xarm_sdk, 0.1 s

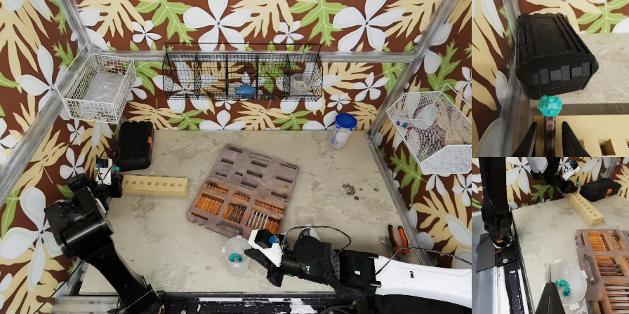R 101 28 228, 32 85 -41, 93 -36 -1, 2. L 439 515 69, 90 -6 -44, -7 -100 1, 24. Camera -116 60 885, 63 0 -78, 0 -100 0
right.set_servo_cartesian([101.2, 28.2, 227.6, -178.3, -65.8, 67.3])
right.set_gripper_position(18)
left.set_servo_cartesian([438.9, 514.6, 69.0, 179.3, -64.2, -3.1])
left.set_gripper_position(210)

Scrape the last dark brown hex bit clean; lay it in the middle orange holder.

right.set_servo_cartesian([101.4, 30.0, 221.6, -178.6, -64.5, 67.6])
right.set_gripper_position(0)
left.set_servo_cartesian([439.0, 514.7, 69.1, 179.4, -64.2, -3.2])
left.set_gripper_position(0)
